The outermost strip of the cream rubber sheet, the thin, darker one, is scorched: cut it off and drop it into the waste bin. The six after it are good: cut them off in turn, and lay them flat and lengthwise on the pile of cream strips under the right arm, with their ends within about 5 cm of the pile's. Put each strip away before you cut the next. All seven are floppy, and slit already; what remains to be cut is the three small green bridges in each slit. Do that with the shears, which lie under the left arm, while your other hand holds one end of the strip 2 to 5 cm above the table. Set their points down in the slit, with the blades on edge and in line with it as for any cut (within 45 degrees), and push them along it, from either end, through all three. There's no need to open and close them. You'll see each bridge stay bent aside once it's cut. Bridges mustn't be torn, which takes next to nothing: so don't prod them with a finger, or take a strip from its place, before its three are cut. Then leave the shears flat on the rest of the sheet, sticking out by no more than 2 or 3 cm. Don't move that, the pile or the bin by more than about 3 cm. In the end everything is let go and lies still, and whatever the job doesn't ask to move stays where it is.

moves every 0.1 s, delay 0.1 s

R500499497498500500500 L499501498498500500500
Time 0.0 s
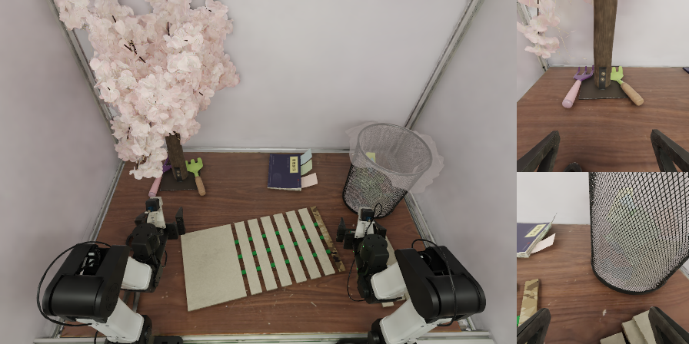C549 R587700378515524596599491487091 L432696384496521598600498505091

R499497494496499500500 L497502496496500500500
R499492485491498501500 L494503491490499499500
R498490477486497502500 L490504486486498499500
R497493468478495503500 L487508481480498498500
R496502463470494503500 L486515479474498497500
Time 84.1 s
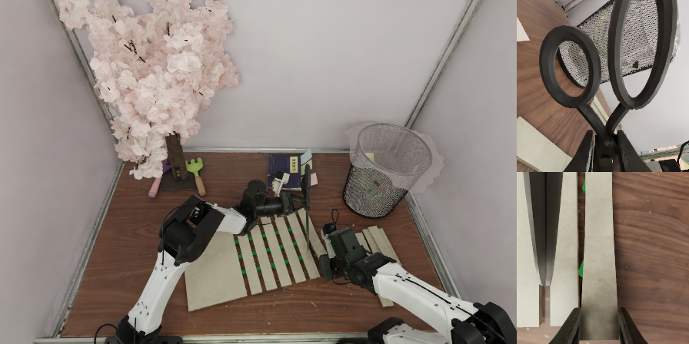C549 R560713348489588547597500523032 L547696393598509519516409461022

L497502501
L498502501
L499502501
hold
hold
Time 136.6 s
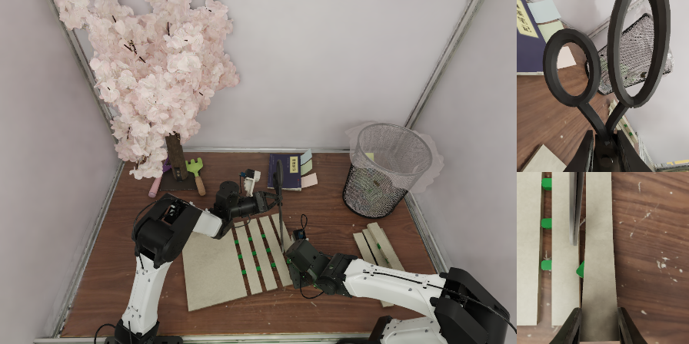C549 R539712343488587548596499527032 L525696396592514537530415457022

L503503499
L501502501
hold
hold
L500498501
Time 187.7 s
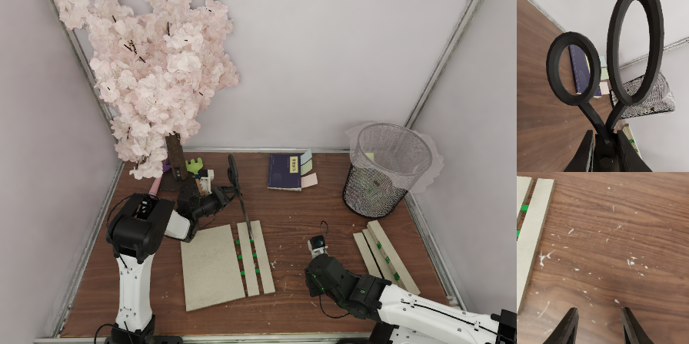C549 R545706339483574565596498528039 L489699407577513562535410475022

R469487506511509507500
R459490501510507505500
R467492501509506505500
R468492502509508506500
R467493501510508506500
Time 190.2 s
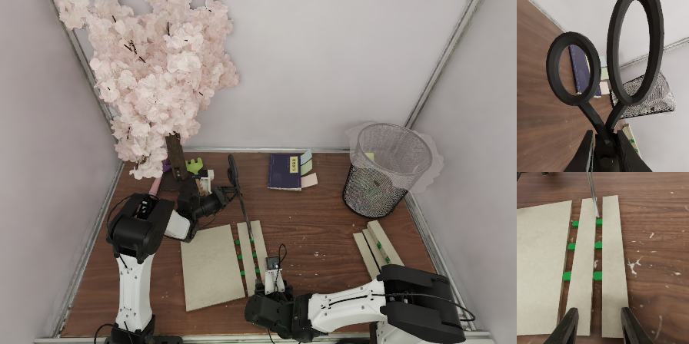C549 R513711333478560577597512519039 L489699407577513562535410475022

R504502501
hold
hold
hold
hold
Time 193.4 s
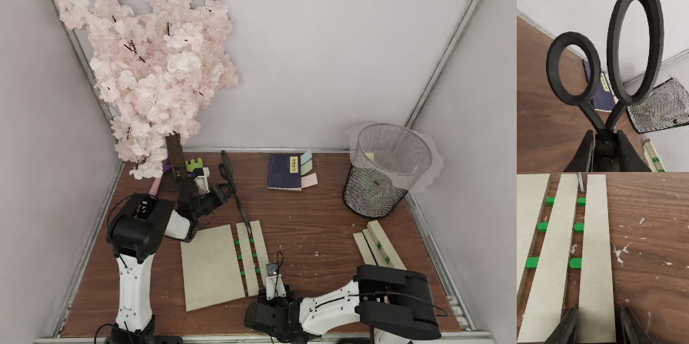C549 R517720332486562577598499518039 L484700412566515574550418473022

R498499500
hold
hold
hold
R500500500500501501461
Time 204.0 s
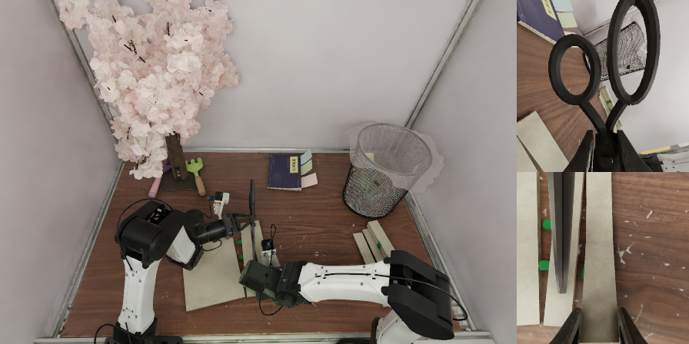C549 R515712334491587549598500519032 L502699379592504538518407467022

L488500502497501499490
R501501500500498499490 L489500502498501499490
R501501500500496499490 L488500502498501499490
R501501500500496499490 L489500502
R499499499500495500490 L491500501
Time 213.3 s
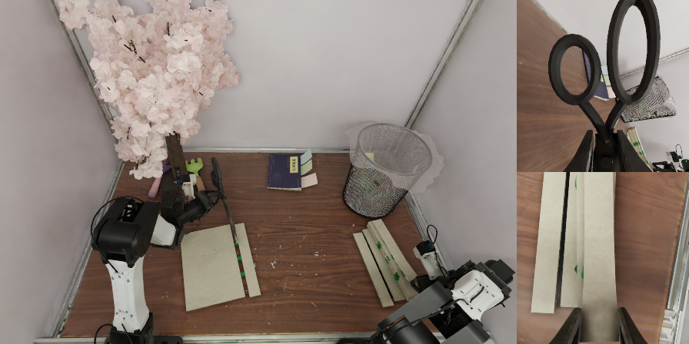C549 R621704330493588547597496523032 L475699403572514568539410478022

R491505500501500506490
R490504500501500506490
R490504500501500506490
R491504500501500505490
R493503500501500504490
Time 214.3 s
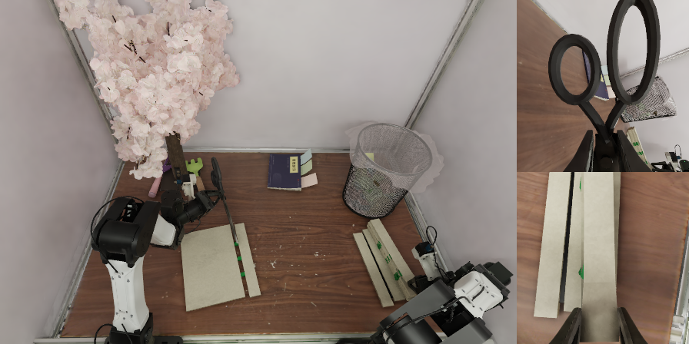C549 R619705331489587549597499523032 L475699403572514568539410478022

hold
hold
hold
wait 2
R500500500500500500514
R501500500500500500507
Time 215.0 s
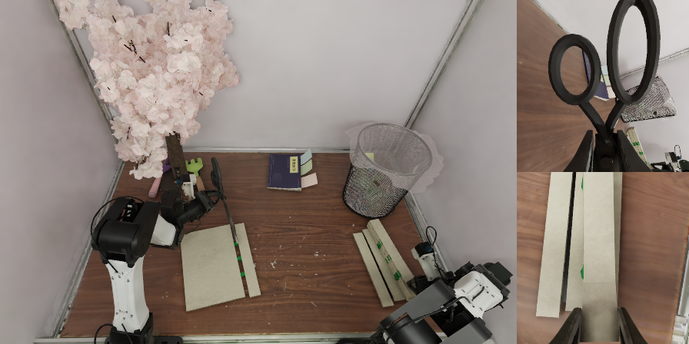C549 R619706331489587548597500523032 L475699403572514568539410478022

R500500500500500500506
R501499500
hold
hold
R502499501
R502499501
hold
R502499501
R502499501
hold
R502499501
hold
R502499501
R502499501
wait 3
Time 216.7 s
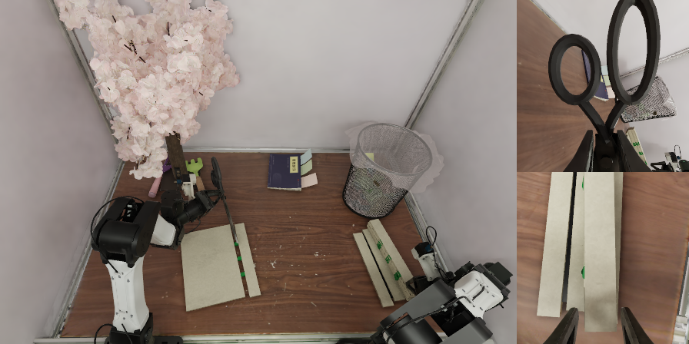C549 R619705331489587548597500523039 L475699404572514568538410478022

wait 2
R498495503
R496491507
R486483515502500501500
R475478520503500502500
R465480521504501502500
R461483520504503503500
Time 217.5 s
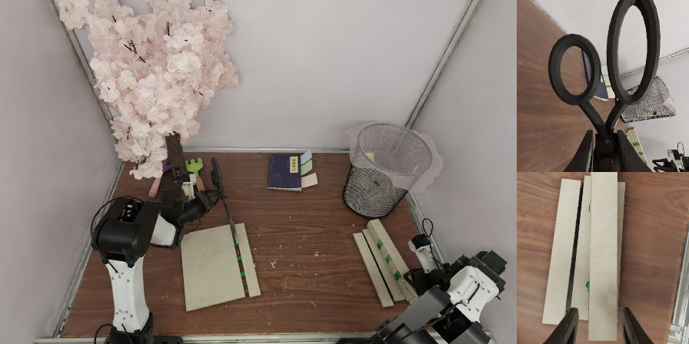C549 R614700337489585551596497527039 L475699404572514568538410478022

R461489518504505505500
R459498514502506506500
R460504512501508505500
R462505512502508504500
R464505511503509503500
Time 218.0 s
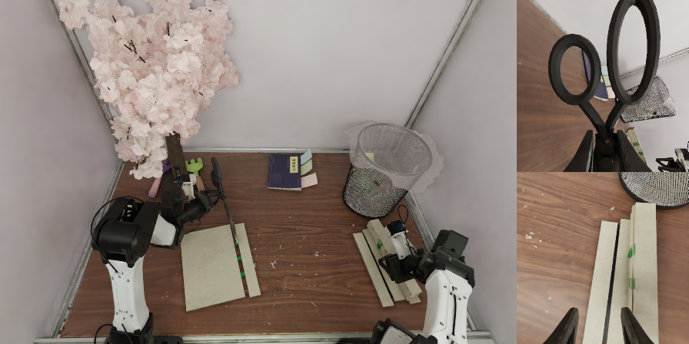C549 R595695344482581555595500531039 L475699404572514568538410478022

R467506511504510502500
R471507510504510501500
R472507510504511501500
R472507511505512501500
R475506511506511500500
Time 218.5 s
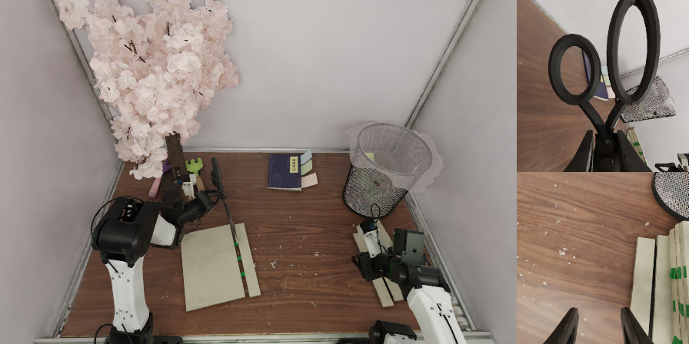C549 R577698346479579557595502532039 L475699404572514568538410478022

R475505512507512500500
R474503513508513500500
R474502513509512501500
R473502511509512502500
R473503509509513502500
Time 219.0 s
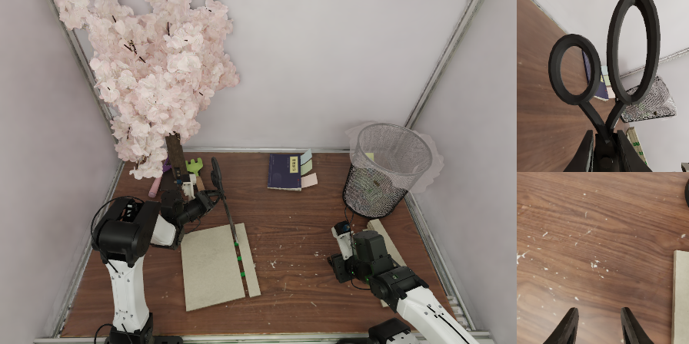C549 R561700346478577560595502533039 L475699404572514568538410478022

R471501507509512502500
R469499504510511502500
R470498502511512503500
R467495501511512504500
R479492505510512504500
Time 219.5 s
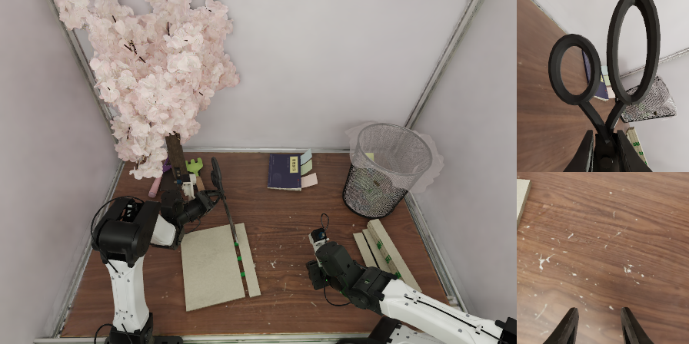C549 R545705342479576561594499533039 L475699404572514568538410478022

R478489506511512505500
R472485505512511506500
R462487500512508506500
R470488502511508506500
R472488503511509506500
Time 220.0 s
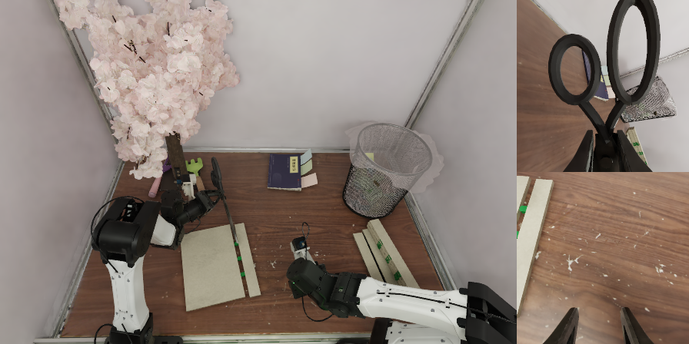C549 R533706338480574565595498531039 L475699404572514568538410478022

R469488502511509506500
R461489498511508506500
R470489500510507506500
R472489501510508506500
R470490500510508506500
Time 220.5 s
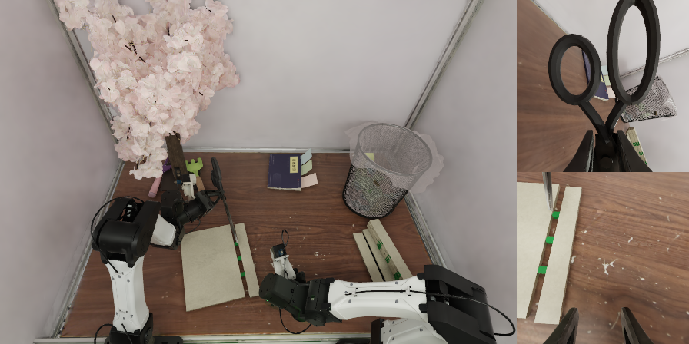C549 R520706335481570568596499528039 L475699404572514568538410478022

R463492496510506505500
R473493497509506505500
R481495499509506505500
R485497501509506506500
R484499500509505506500
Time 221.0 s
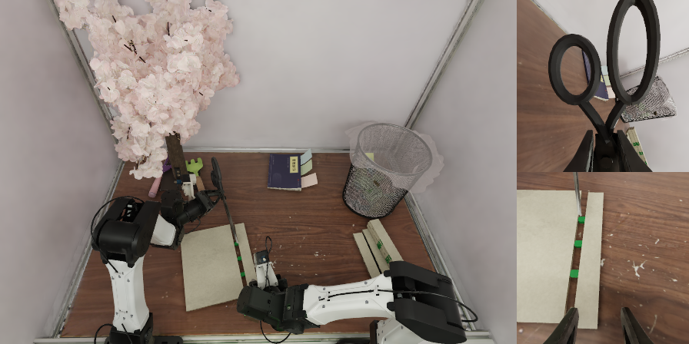C549 R509707332480568571596500527039 L475699404572514568538410478022

R484498500509505506500
R489493503508505506500
R493494504508505507500
R496496504508505507500
R498500503507504506500
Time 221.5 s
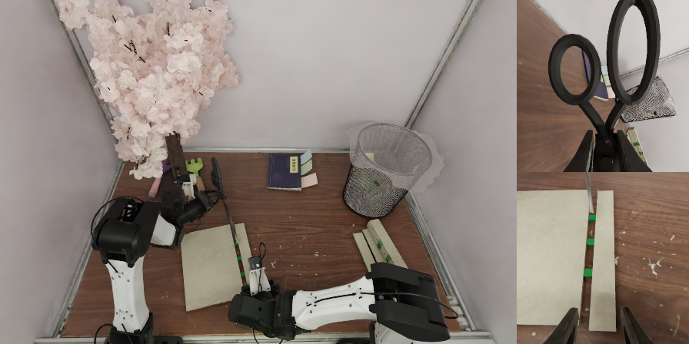C549 R503709330477565572596505526039 L475699404572514568538410478022

R500503502507504505500
R503505502507504504500
R504506502507504504500
R504504502507504503500
R505501503506504503500
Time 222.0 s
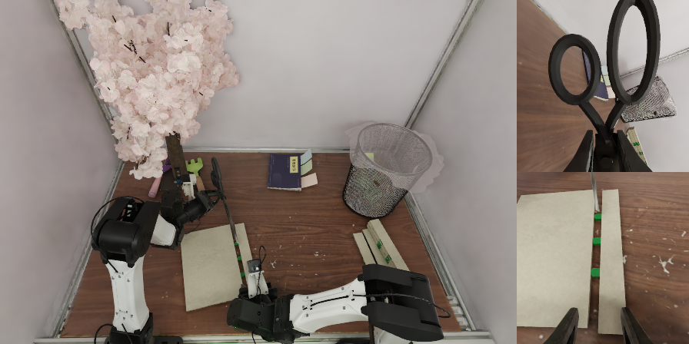C549 R502712329475563573596508526039 L475699404572514568538410478022

R505498504506504502500
R506498504506503501500
R507498504506503501500
R508498504506503500500
R507498504506503500500
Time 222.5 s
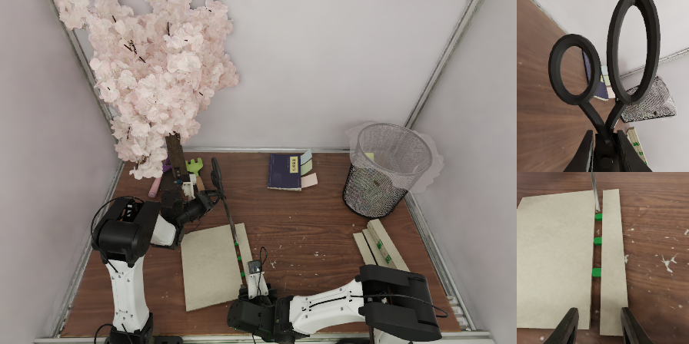C549 R502712329475562574596509525039 L475699404572514568538410478022

R503496503504503500500
R502497502503502501500
R501499501
hold
hold
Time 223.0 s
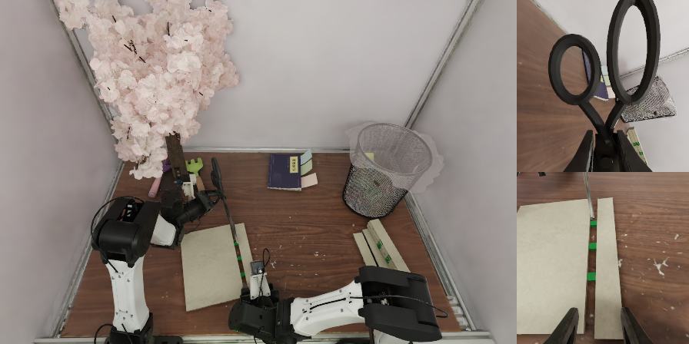C549 R503711330476558578597510523039 L475699404572514568538410478022

R501502500
R501502500
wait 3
R500504500499500498500 L499500501501499501490
R501507500 L498500502502498502490
R502513499499500495500 L495501504504496505490
R503515499499500494500 L492501506506495507490
R502512500499500496500 L494501505505495506490
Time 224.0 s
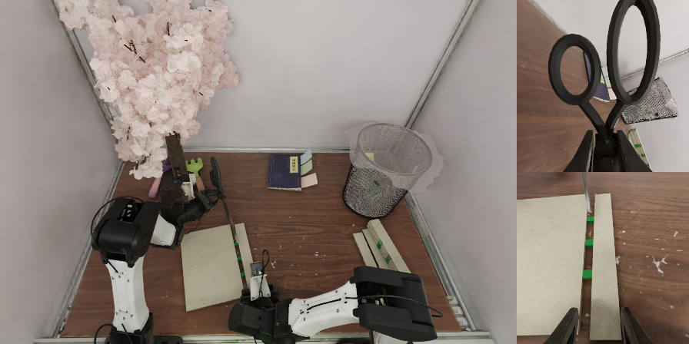C549 R504715330479560577597505523039 L474699404569514570541412477022

R502510500499500496500 L491501507505494506490
R501508500499500497500 L490501508505493506490
R501509500499500497500 L490501508505493506490
R501506500 L489501508504492506490
R500503500 L489501508503492505490
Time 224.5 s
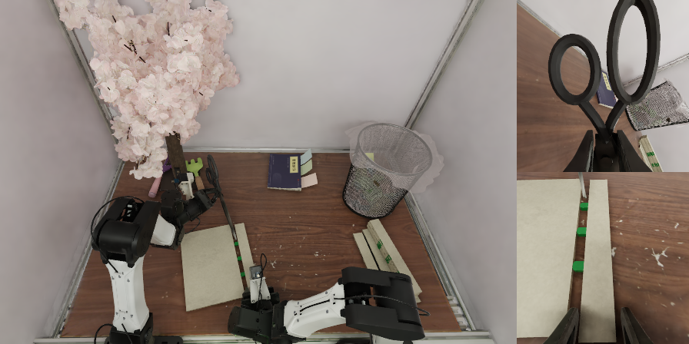C549 R505719330482561577597500523039 L472699407563515576549416476022

R499501500499500499500 L489501508503492505490
R499502500 L490501507502493504490
R500503500 L491501506502494504490
L493501504502495503490
L495500503501497502490
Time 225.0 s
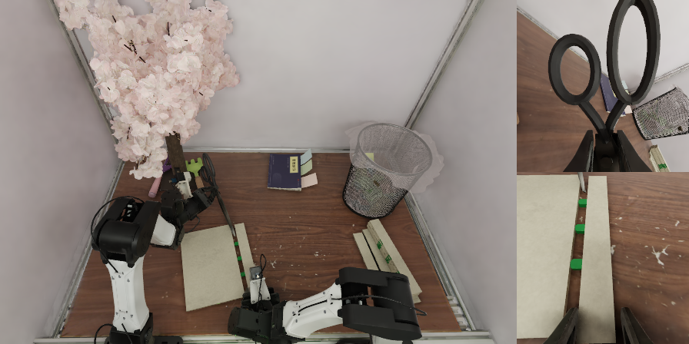C549 R505720330482561577597499523039 L469700409558516580553418478022

L496500502501498502490
L496500502501498502490
L496500502501498502490
L496500502501498502490
L497500502501498502490
R498500499 L497500502501498502490
R498499499 L498500501
R498499499 L498500501
hold
L498500501
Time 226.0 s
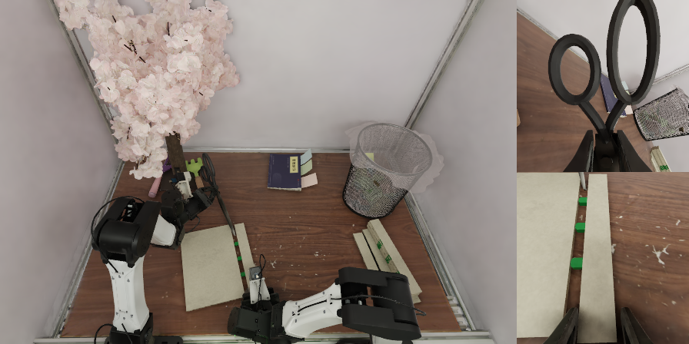C549 R505720330483562577597499523039 L469700409557516581554419478022

hold
R499499500500500501461
R499499501500500500461
R500499501500500500468
R499499500500500500468
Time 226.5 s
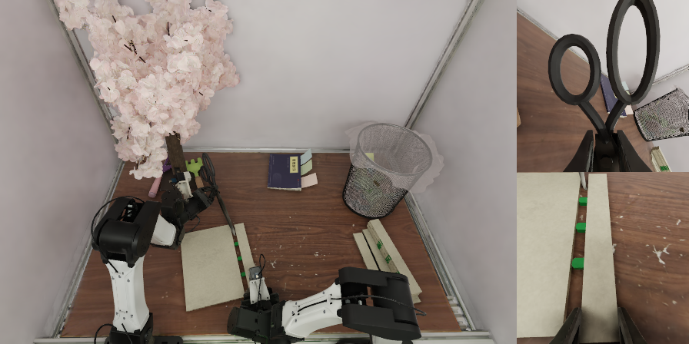C549 R505720330483562576597499523032 L469700409557516581554419478022

R499500500500500500468
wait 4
R500498500497500500490
R500496501494500499490
R499491501486499497490 L500501499
R499486501479499496490 L501501499500501500490
R499481501474499495490 L505500496500503500490
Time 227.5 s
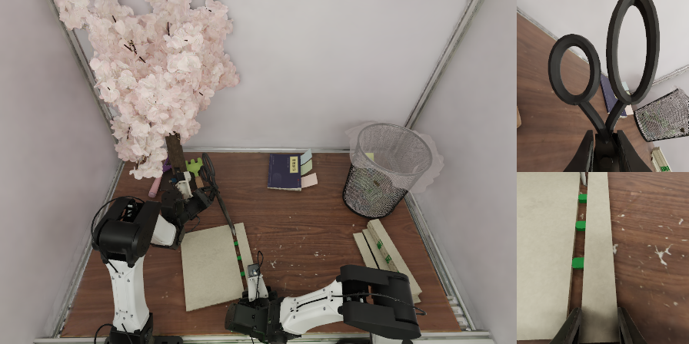C549 R504719331485570570598499522032 L469700409557516581554419478022

R500477500473498494490 L509500493500506499490
R501481497478497495490 L514500490500509500490
R503485494483496496490 L519499487501512500490
R505492491490496497490 L522499484501515500490
R505494492494496498490 L524500482501516500490
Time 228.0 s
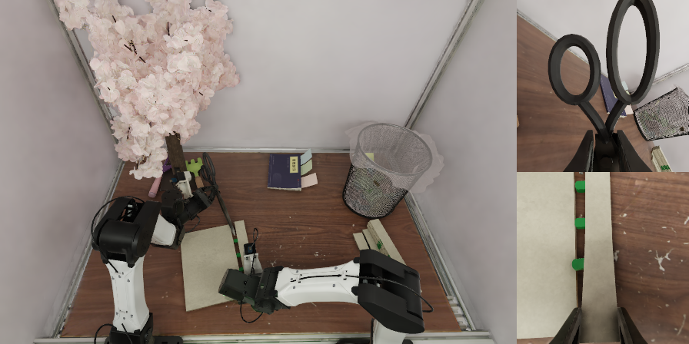C549 R503714333490585551598499521032 L469699409558515580554420475022

R503493495497497499490 L527501479500518499490
R502492497 L530503476498519499490
R501491499 L532505473497520498490
R500490499 L534507471496522498490
R500491500 L536508468494523497490
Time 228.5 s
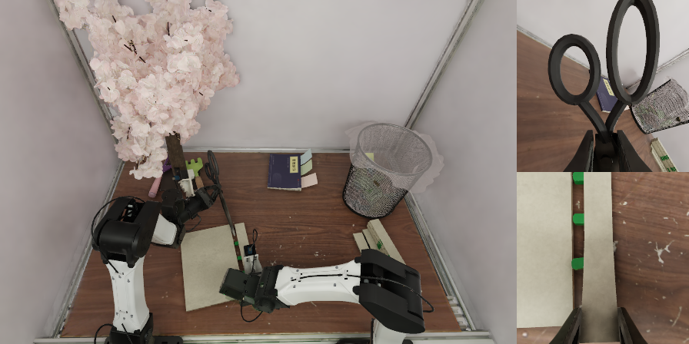C549 R504714332491587549597498522032 L472696408563512577555423467022

R499494500 L537510466493524497490
R499497501 L538511465492524497490
L537512464491524497490
L536512463491523496490
L535513463490523496490
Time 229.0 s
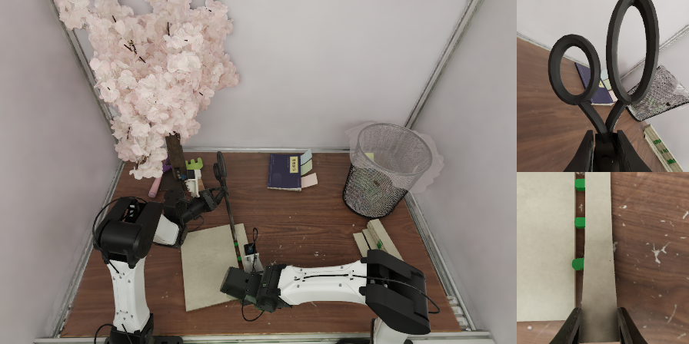C549 R504712331490587548597498523032 L479695404572509568551426456022

L534513463489523496490
L533514462489522496490
R498499501 L534514461488523497490
R498499501 L536515458488524497490
R498499502 L536516455486525496490
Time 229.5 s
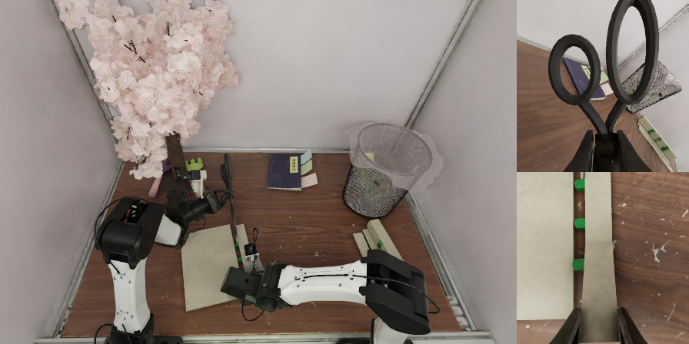C549 R505712331491587548597498524032 L483693401577508563548428450022

R497499502 L536518453485525496490
R497499502 L532521451482524495490
R496498502 L530524448480523494490
R496498502 L527526446479521493490
R497499502 L523524448480518493490
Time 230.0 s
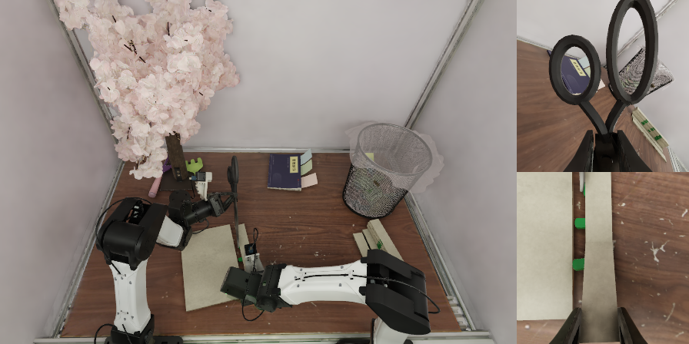C549 R505712331490587548597498523032 L488694396583508556543427446023

L518521452482515493490
L515519455483514493490
L514518456484512494490
L515518456484512494490
L517520455482513494490
